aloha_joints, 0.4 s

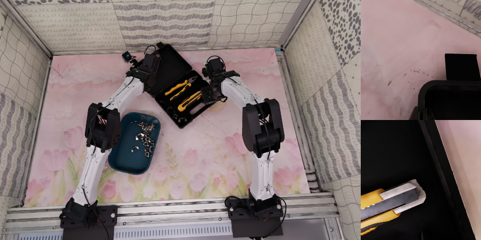R joints 14 126 95 -43 -1 -1, 464 -183 18, 24 8 -97, 26 -97 -2, 0. L joints -25 152 130 -37 -43 -49, 597 158 31, 62 45 -64, 60 -80 1, 5. Camera -8 -29 924, 38 -2 -92, -5 -100 0
[-0.430, 2.648, 2.269, -0.641, -0.747, -0.851, 0.06, 0.250, 2.196, 1.659, -0.755, -0.014, -0.014, 0.00]

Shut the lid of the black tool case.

[-0.430, 2.615, 2.364, -0.784, -0.755, -0.862, 0.00, 0.250, 2.230, 1.640, -0.797, -0.006, -0.009, 0.00]
